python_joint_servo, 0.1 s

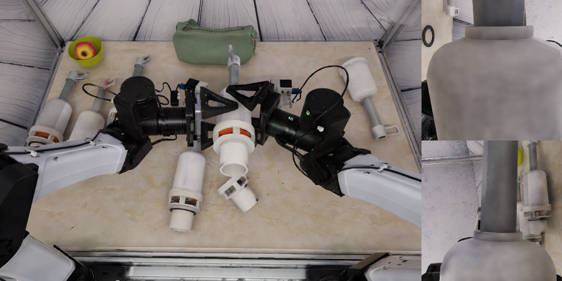R joints 27 85 38 36 -33 89, 339 -38 219, 51 85 -13, -14 -7 -99, 85. L joints -29 98 48 45 56 -95, 304 -26 221, 7 -100 -6, 16 -5 99, 72. Camera 5 1 695, 47 2 -88, 1 -100 -1
right.servo_j([0.465, 1.477, 0.671, 0.637, -0.572, 1.556])
right.gripper.move(0.085)
left.servo_j([-0.507, 1.716, 0.842, 0.782, 0.985, -1.663])
left.gripper.move(0.072)

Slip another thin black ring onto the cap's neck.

right.servo_j([0.389, 1.319, 0.574, 0.558, -0.663, 1.536])
left.servo_j([-0.505, 1.713, 0.837, 0.790, 0.994, -1.659])
left.gripper.move(0.054)
